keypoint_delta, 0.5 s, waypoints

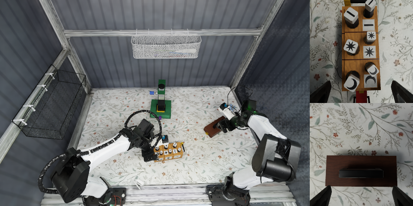R 408 778 480, -23 86 46, 86 -4 51, 92. L -4 787 318, 50 86 6, 14 -1 -99, 92. Camera 880, -1 77 63, 100 1 0

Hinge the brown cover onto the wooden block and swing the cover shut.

R491523516495501494502503500 L500500500501500496499500505
